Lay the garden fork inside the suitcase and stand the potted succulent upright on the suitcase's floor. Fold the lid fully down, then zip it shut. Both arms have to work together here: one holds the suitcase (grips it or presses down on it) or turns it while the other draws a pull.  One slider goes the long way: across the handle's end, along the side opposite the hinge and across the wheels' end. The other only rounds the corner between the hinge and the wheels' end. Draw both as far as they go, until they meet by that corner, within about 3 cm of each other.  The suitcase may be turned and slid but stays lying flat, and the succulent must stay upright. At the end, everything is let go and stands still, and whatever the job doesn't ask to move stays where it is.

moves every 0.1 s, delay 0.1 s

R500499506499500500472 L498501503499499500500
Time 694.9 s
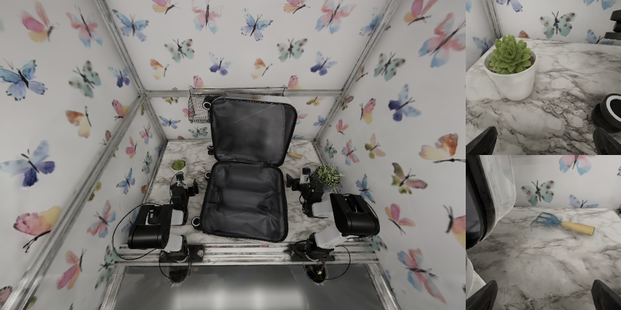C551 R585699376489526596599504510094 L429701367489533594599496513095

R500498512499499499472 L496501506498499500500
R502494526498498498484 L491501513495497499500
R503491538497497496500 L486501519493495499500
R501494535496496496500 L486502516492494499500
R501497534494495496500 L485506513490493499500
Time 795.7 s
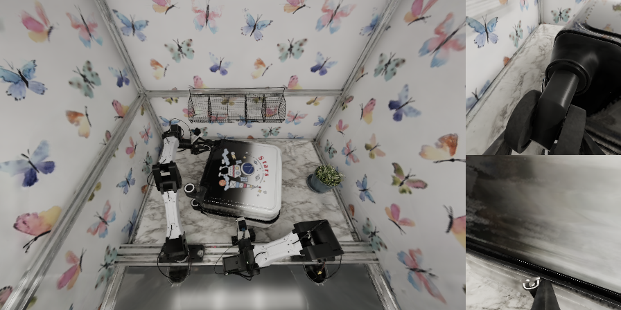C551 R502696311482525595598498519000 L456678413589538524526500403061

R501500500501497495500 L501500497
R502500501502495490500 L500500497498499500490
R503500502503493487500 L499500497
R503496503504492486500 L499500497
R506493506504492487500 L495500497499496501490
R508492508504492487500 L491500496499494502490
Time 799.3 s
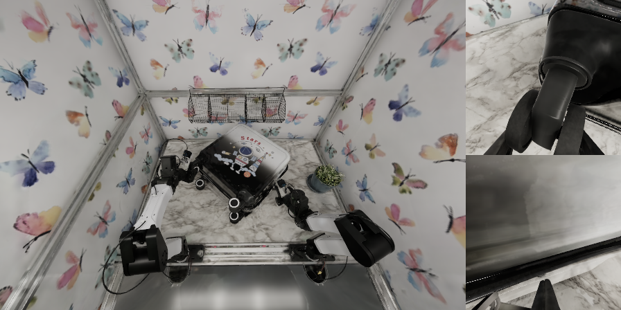C551 R554703359463538585587483546000 L441677369523567570594503466060

R490473523510474506500 L502501481494477497490
R490473522511474506500 L503501481495476497490
R489474521510474505500 L505501480495476496490
R489476519510475505500 L505501482496477496490
R487478511509479504500 L501501488497481496490
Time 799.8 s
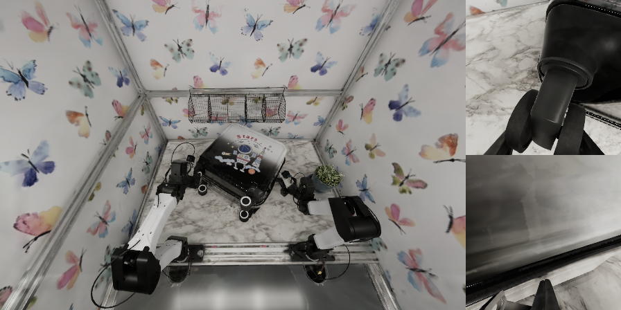C551 R559702372445535576577487562000 L446677358507573568599504485060

R487481507508481504500 L501501491498482496490
R488483504507483503500 L501501493499484496490
R490485505506484503500 L502501493499484495490
R490486502506487503500 L499501497499486495490
R490488500505488503500 L499501498499487495490
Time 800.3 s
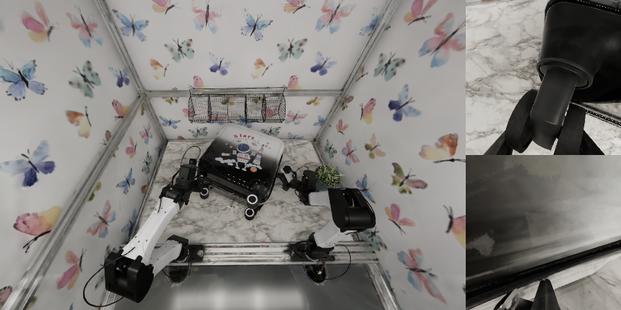C551 R559700377436532570570486570000 L449677354500574567600505495060

R491488500505489503500 L500501498499487495490
R492489502504490503500 L501501497499487495490
R492490501504491503500 L501500498499488494490
R493491500503492502500 L501500499499488494490
R494492500503492502500 L501500499499488494490
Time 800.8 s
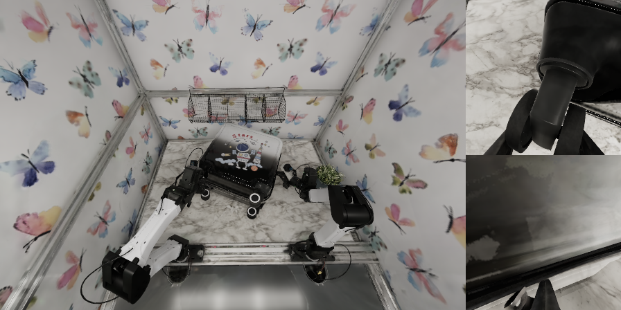C551 R558699379433531568567485573000 L450677352497574567600505499060

R494492499503493502500 L500500500499489495490
R494493498503493503500 L499500502499490495490
R494493496503494503500 L498500503500491495490
R494493496503494503500 L497500504500491495490
R494493496503495502500 L497500505500491495490
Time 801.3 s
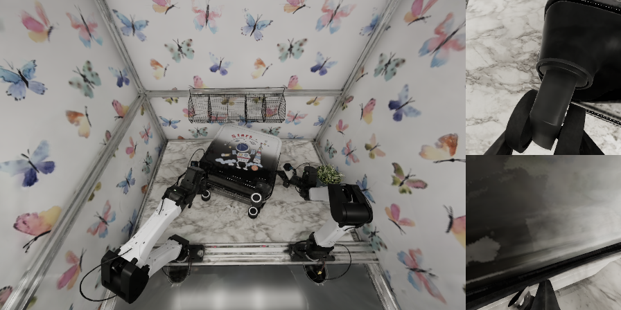C551 R558699380432531566566485574000 L451677350495575566600505501060

R494493496503495502500 L497500505500491495490
R494493496503495502500 L498500505500492495490
R495493497502495502500 L498501504501492495490
R495494497502496501500 L498501504501493495490
R496496498502497501500 L498500504502493495490
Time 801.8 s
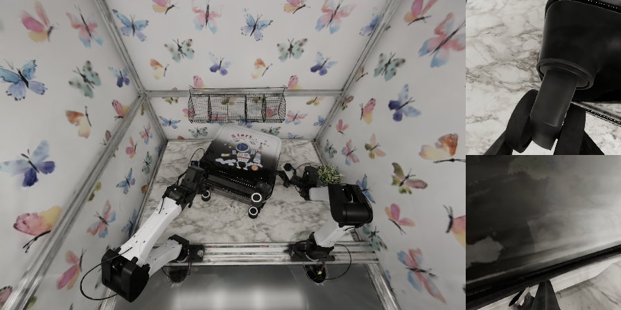C551 R558698379430529565564486576000 L451677350495576565600504503060

R497496499 L498499504502494496490
R497497499 L498499504502495497490
R497498499 L498499504502495498490
R498499499 L497499504502496498490
L497498504502497499490
